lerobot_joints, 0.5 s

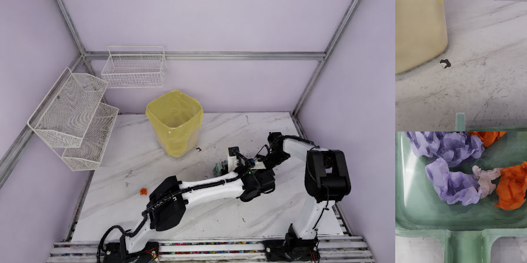R joints 0 108 68 -58 -35 -104, 304 -205 46, -10 55 -83, 98 20 1, 24. L joints -71 123 109 -70 -63 -77, 280 -59 186, 86 23 -46, 22 -97 -9, 8. Camera -128 71 893, 63 -2 -77, -2 -100 1
{"right_j1.pos": 0.0, "right_j2.pos": 108.1, "right_j3.pos": 68.3, "right_j4.pos": -57.6, "right_j5.pos": -34.5, "right_j6.pos": -104.3, "right_grip.pos": 26, "left_j1.pos": -71.3, "left_j2.pos": 123.3, "left_j3.pos": 108.9, "left_j4.pos": -69.8, "left_j5.pos": -62.9, "left_j6.pos": -76.8, "left_grip.pos": 8}

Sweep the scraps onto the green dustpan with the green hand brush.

{"right_j1.pos": 0.0, "right_j2.pos": 107.9, "right_j3.pos": 68.2, "right_j4.pos": -57.1, "right_j5.pos": -33.6, "right_j6.pos": -104.3, "right_grip.pos": 0, "left_j1.pos": -72.0, "left_j2.pos": 127.0, "left_j3.pos": 113.9, "left_j4.pos": -65.2, "left_j5.pos": -60.6, "left_j6.pos": -77.6, "left_grip.pos": 0}
